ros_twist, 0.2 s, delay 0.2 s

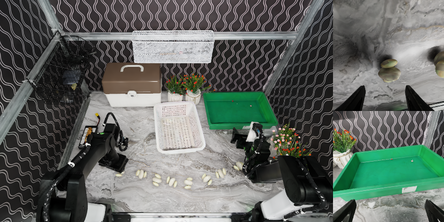R 378 -322 109, 97 -8 -21, -10 -99 -8, 100. L 217 285 63, 2 -1 -100, -35 -94 0, 61. Camera -124 56 884, 63 0 -78, 0 -100 0

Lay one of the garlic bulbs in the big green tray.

right_twist: {linear: {x: 0.000, y: 0.000, z: 0.000}, angular: {x: 0.00, y: 0.00, z: 0.00}}
right_gripper: {position: 0.100}
left_twist: {linear: {x: -0.001, y: 0.002, z: -0.042}, angular: {x: 0.01, y: 0.00, z: 0.02}}
left_gripper: {position: 0.060}
